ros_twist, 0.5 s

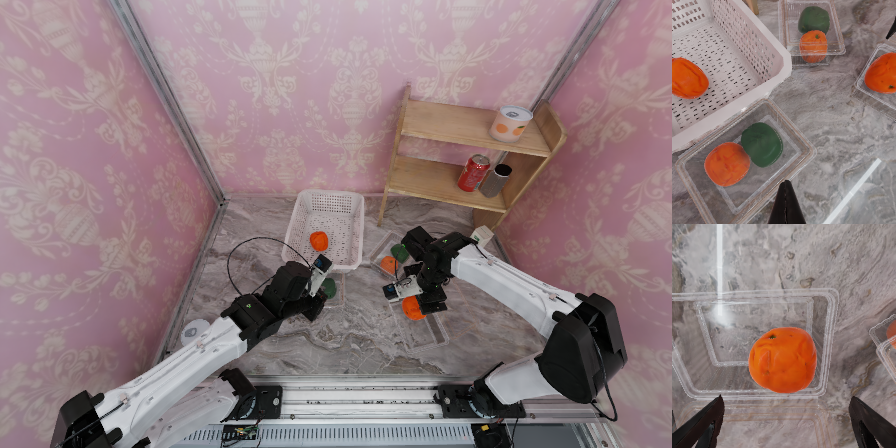R 236 -172 116, -1 0 -100, 98 18 0, 92. L 233 106 165, 54 -47 -70, -65 -76 1, 0. Camera -53 66 798, 63 0 -77, 0 -100 0

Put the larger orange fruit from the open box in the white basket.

right_twist: {linear: {x: -0.008, y: -0.009, z: -0.025}, angular: {x: -0.06, y: 0.06, z: 0.07}}
right_gripper: {position: 0.092}
left_twist: {linear: {x: 0.000, y: 0.000, z: 0.000}, angular: {x: 0.00, y: 0.00, z: 0.00}}
left_gripper: {position: 0.000}
